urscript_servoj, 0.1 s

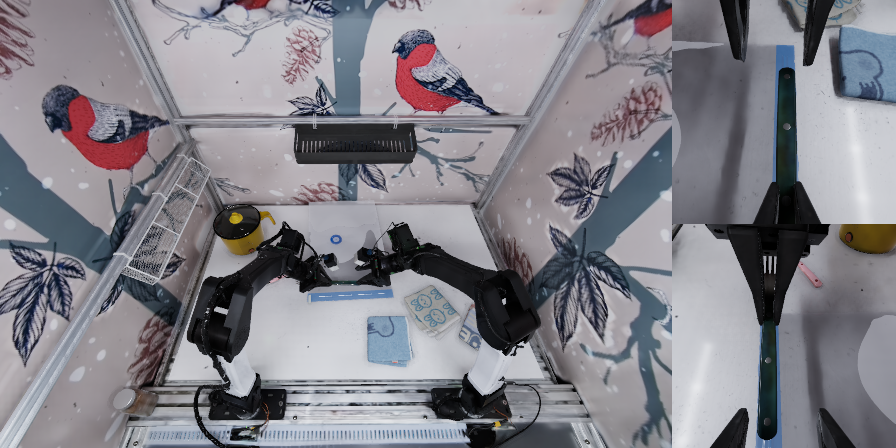R joints 25 106 71 -24 -47 -52, 333 -14 121, 1 81 -58, 100 0 2, 42. L joints -15 102 67 -37 46 64, 320 90 100, 0 -74 -67, -100 -5 5, 12. Camera -98 64 897, 64 0 -77, -1 -100 0
servoj([0.4393, 1.8436, 1.2452, -0.4214, -0.8164, -0.9109]) # right
rq_move(136) # right
servoj([-0.2622, 1.7824, 1.1615, -0.6503, 0.8085, 1.1132]) # left
rq_move(221) # left

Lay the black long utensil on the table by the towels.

servoj([0.4553, 1.8613, 1.2328, -0.4000, -0.8098, -0.8723]) # right
rq_move(138) # right
servoj([-0.2640, 1.8025, 1.2041, -0.6409, 0.8658, 1.1384]) # left
rq_move(255) # left
